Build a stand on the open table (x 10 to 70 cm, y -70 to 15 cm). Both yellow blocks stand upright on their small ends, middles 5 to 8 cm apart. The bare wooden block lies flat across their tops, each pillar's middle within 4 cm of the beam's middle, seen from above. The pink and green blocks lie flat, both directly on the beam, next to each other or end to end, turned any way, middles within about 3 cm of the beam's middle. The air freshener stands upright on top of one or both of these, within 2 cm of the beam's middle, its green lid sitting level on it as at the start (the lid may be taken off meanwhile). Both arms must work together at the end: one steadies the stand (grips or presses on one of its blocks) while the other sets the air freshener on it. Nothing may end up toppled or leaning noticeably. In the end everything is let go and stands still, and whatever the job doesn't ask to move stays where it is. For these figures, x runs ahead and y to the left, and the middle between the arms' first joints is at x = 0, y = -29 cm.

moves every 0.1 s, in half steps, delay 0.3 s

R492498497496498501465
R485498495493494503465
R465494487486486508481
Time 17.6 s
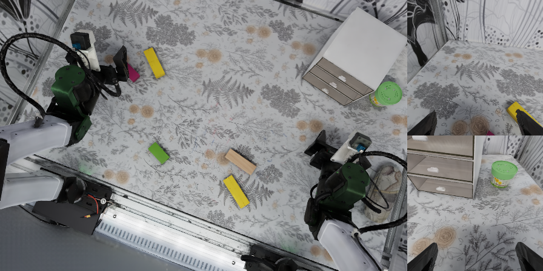C581 R591682279544544578588495453094 L431671339517532593599493484093

R451490482480480510500
R425494477469470514500
R408502471457464516500
R391510460445458519500
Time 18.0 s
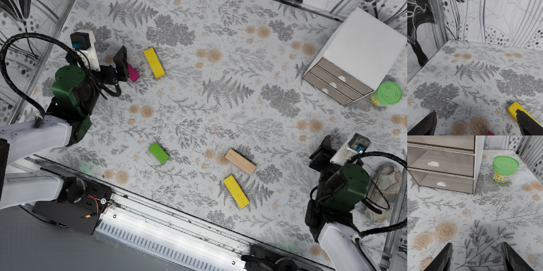C581 R589682277542549577589495455059 L431671339517532593599493484093

R381518447434454518500
R374524432427450515500
R370528423421450513500
R369526415421450506500
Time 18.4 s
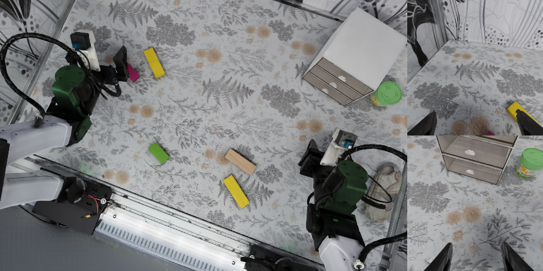C581 R576679275525563574596495472059 L431671339517532593599493484093

R374524411420450503500
R380524409419450496500
R385520407420452492500
R390514407423454484500
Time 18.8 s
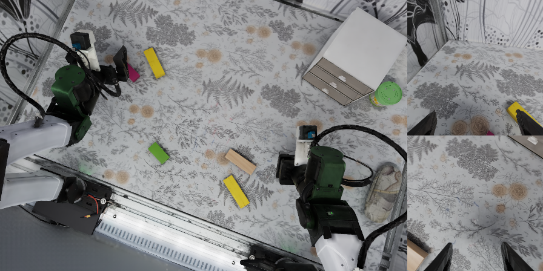C581 R557681269506582557600495498059 L431671339517532593599493484093

R395508409426454479500
R412508416433462476500
R430506422441468475500
R460506434454480479500
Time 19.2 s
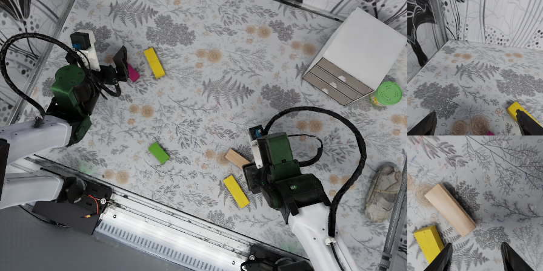C581 R535684259496597524596496529059 L431671339517532593599493484093

R479506444463486482500
R497500458475494486500
R504496471484498491500
R507492478489502493500
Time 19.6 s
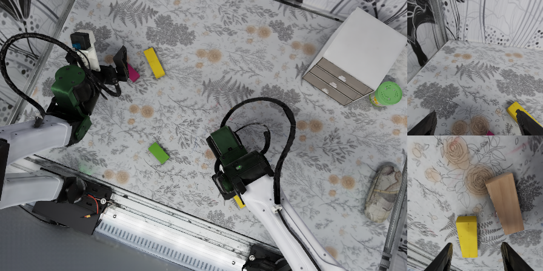C581 R519687250504600497586498552059 L431671339517532593599493484093

R506492483490502495500
R504492483490502495500
R504492483492502495500
R505494485492502495500
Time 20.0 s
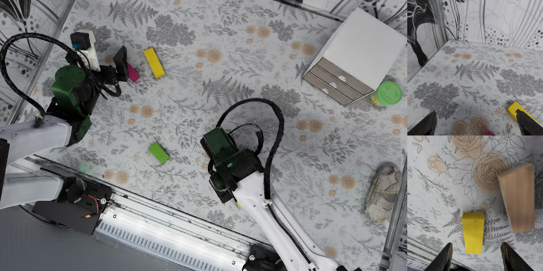C581 R518688248507599492585498553059 L431671339517532593599493484093

R504498488492500497500
R503500492
hold
hold
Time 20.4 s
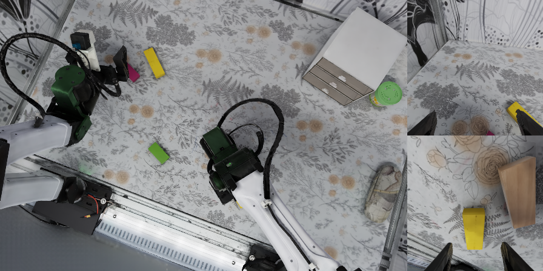C581 R519687246509599489585498553059 L431671339517532593599493484093

hold
hold
hold
R496516501
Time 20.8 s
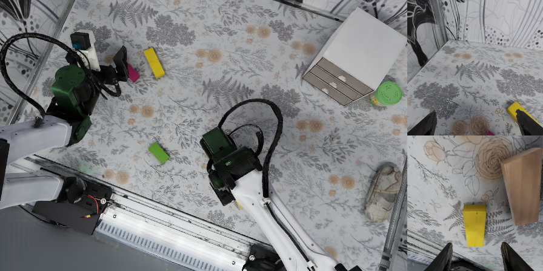C581 R519687245510599487585499553059 L431671339517532593599493484093

R494528502
R494532500
R497536497
R500534496
R500532496
R500532496
R500530496
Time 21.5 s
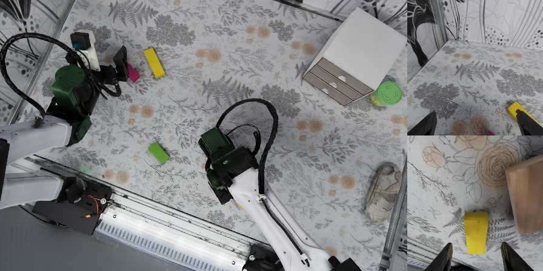C581 R518690246509599487585499553059 L431671339517532593599493484093

R502528495
R502528495
R502524495
R502520495
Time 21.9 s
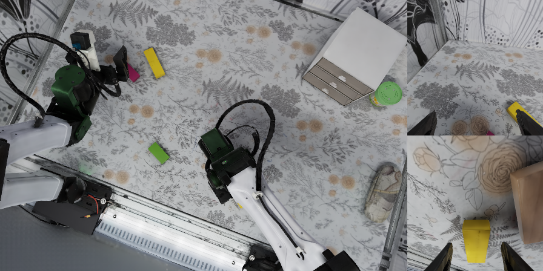C581 R518693246509599487585499553059 L431671339517532593599493484093

R502516493
R503512492
R503512492
R505512492
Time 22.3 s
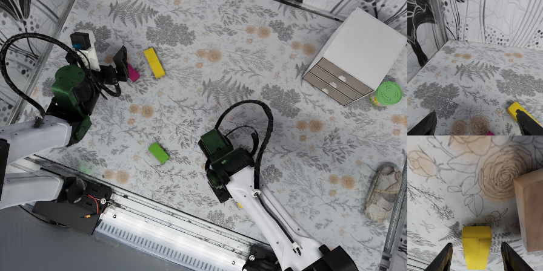C581 R518695246509599488585499553059 L431671339517532593599493484093

R503510492
R500506496
hold
hold
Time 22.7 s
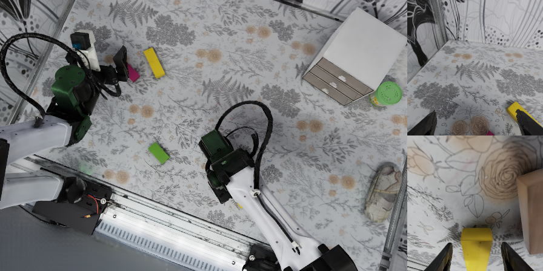C581 R518696246509599487585499553059 L431671339517532593599493484093

hold
hold
hold
R502500499500500500460 L503500501496498501465
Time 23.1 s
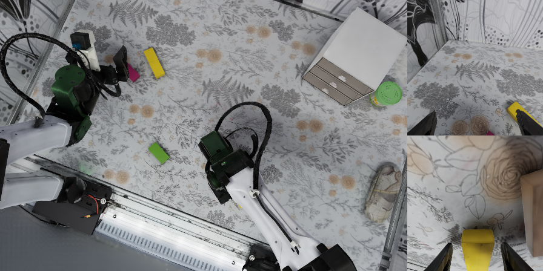C581 R518696246509599488585499553059 L431671339517532593599493484093

R502500499500500500460 L507498502492496501465
R502500499500500500476 L513500506480490503481
R500500500500500500489 L523494509471486502500
R500500500500500500489 L530498510458480503500
R500500500500500500489 L527516505446474503500
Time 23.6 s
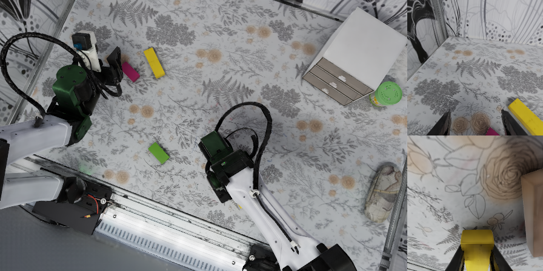C581 R518696245509599487585499553029 L431673338516535592599494485059

R501482504503498503490 L524536495432470507500
R500464506506498504490 L521554488421466506500
R499436526522492513490 L517570478413464507500
R495410543537488524490 L517574470406462506500
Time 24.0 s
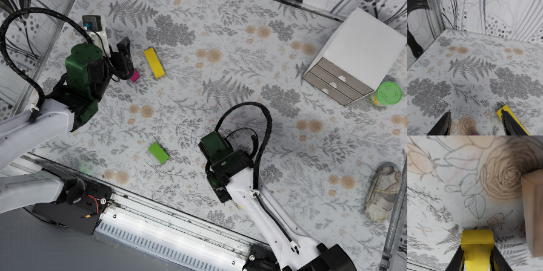C581 R518696245509599487585499553029 L439668342511549586599492492059

R492394565557480538490 L519572461402460501500
R495396577567478547490 L523566455398460496500
R493410582571474552490 L527564447393460489500
R483416590575470557490 L526562439389458484500
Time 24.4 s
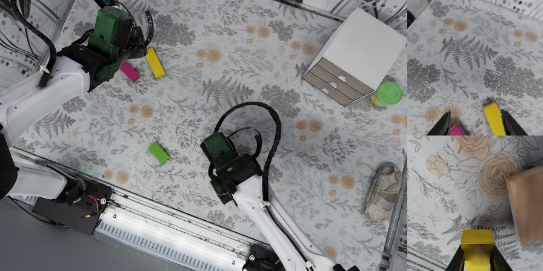C581 R518689248503600498583499555029 L447672346501577564599491510059

R475414597578468560490 L516558434395460482500
R471406603582466565490 L505552430401462482500
R465396612584462569490 L498538426418470486500
R465386616585460571490 L495524429434476489500
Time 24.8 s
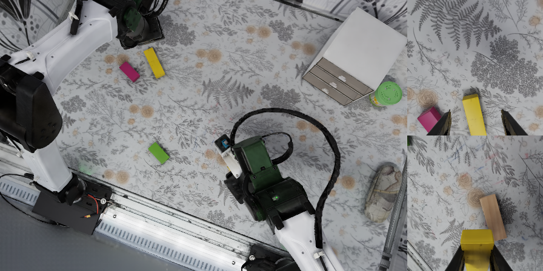C581 R519678257478594526579501561029 L456679348501596527595491529059

R461378624583454571490 L493512436453486494500
R461376628580450570490 L494504449467490498500
R464400620571450563490 L494502462477494500500
R467408615569452557490 L493504471484494502500
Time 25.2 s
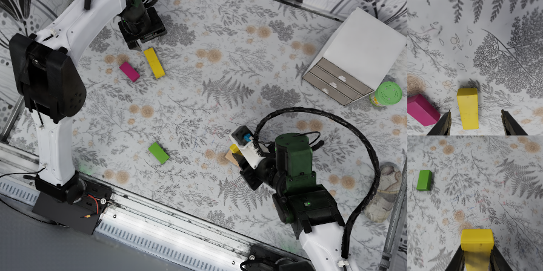C581 R518669271448570548572506569029 L458684344508600496590494544059

R472430601565458548490 L491506476486496503500
R479456585559464542490 L491508478486496503500
R485494561548472531490 L492508479486496503500
R492518546542478520490 L492506486491498504500
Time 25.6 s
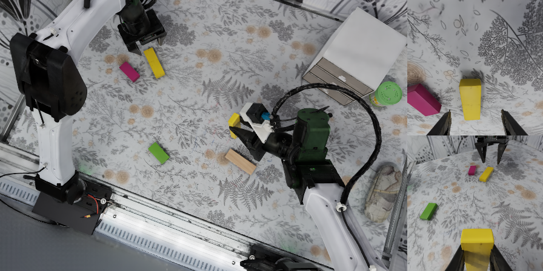C581 R515667288423541549557511581029 L458684341510599491589495546059

R495510532537486512490 L495502491
R497498527534490506490 L497498497
R500474523532494505490
R501466521527496503490
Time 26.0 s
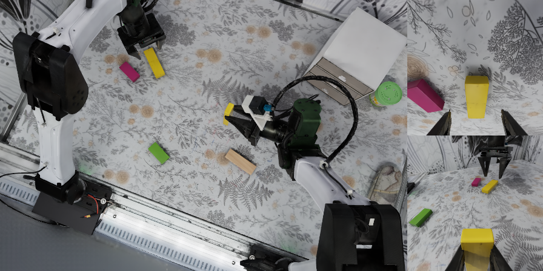C581 R512676295413524543546511588029 L457685339509598485588499547059

R503466518522498502490
R504468516518498502490
R503470514516498503490
R503472514514498503490
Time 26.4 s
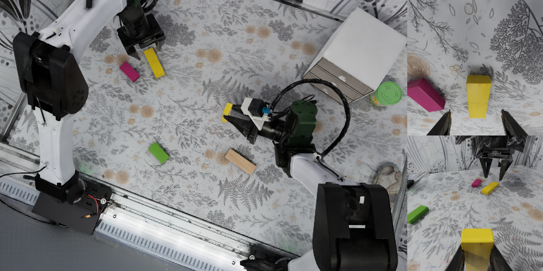C581 R512678296412519543544506589029 L457685338509598485588500547059

R502476512513498501490
R504482511509500501490
R502490506
hold
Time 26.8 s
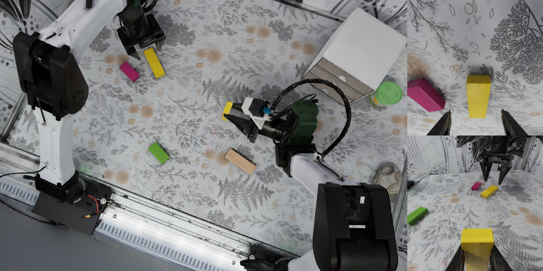C581 R512676297411517543544503590029 L457685338509598485588500547059

L501496502
L501496504
L501496504
R500514500 L503508503501502497500
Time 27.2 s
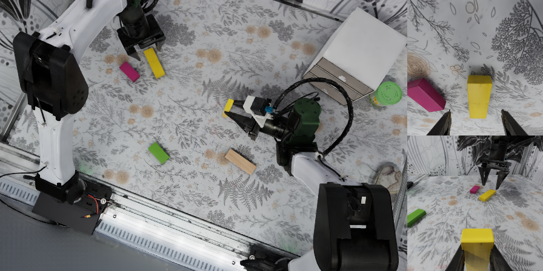C581 R512674298411515543544499590029 L457685338508598484588500547059

R503526501 L503520503502504499500
R503528501 L503524503
R502528499 L503524503502506499500
R500518500 L504524505502506499500
R500514500 L505526502502506499500
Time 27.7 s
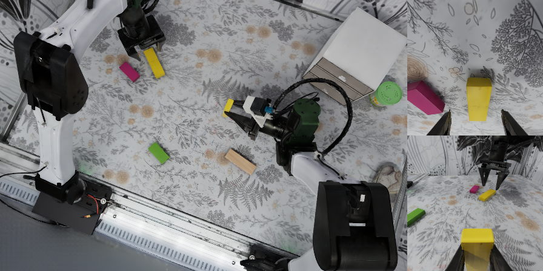C581 R512674298411515543544499590029 L457686338509598484588500547059

R499516498 L504526500
R499516498 L504524500
R499516498 L504522500
R501516497 L505522502
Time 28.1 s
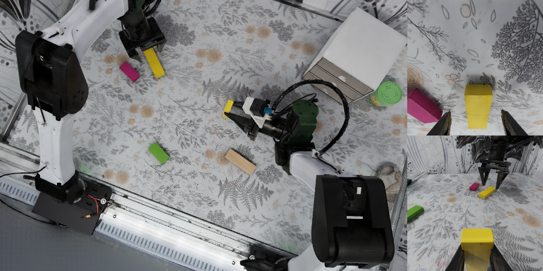C581 R513677298411515543544500590029 L457689338509598485589499547059

R501514497 L504520500
R501512497 L504514499
R501510497 L504512499
R499510498 L503512497
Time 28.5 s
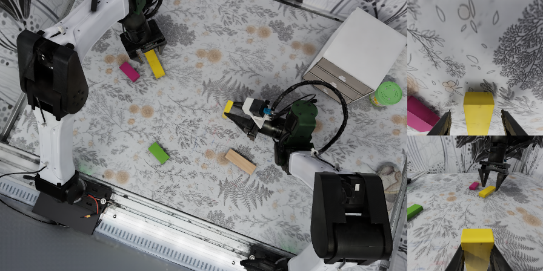C581 R513679299411515543544499590029 L457692339509599486589499546059

R499508496 L503512497
R499506498 L503512497
R499506498 L501512497
R499506498 L501512497
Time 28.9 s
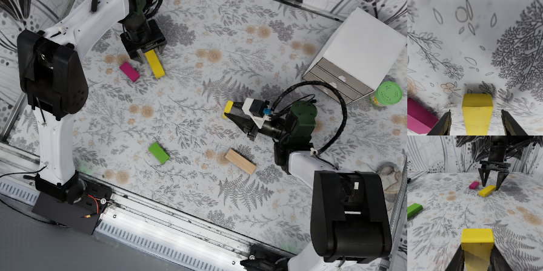C581 R513679299411515543544499590029 L457692339509599486589498546059

R499504498 L499510498
R501506497 L499510498
R501504497 L499510498
R501504497 L499508498
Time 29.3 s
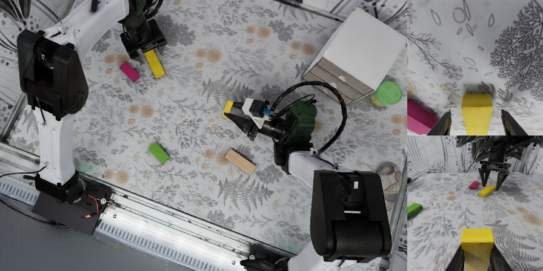C581 R513679299411515543544499590029 L457692339509599486589498545059

R499504498
R501506497
R501504497
R501504497497500499530 L500498500500500500460
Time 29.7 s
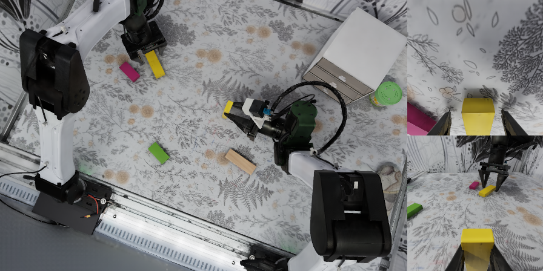C581 R513679299411515543544499590029 L457693339509599485589499545059

R501504497497500499530 L500498500500500500460
R499504498497500499521 L500498500500500500476
L500500500500500500489
L500498500500500500489
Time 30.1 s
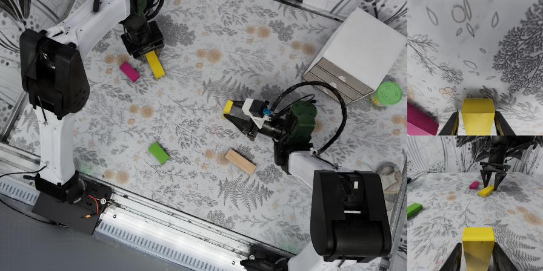C581 R513679298411515543544499590037 L457693339509599485589499545041

L500498500500500500489
R501496502
hold
R504494500501500497500
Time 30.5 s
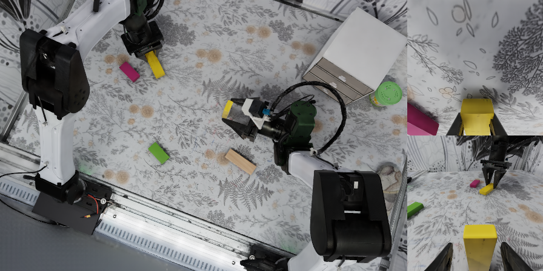C581 R513680298411516543543501590058 L457693339509599485589499545029

R507494497500502494500
R517490494498502488500 L501482497503504501490
R524480489495504482500 L504464494505508502490
R531472480493506475500 L511440485520522507490
R534474472488506468500 L522416479535536513490
R535484452480508458500 L531394473556548513490
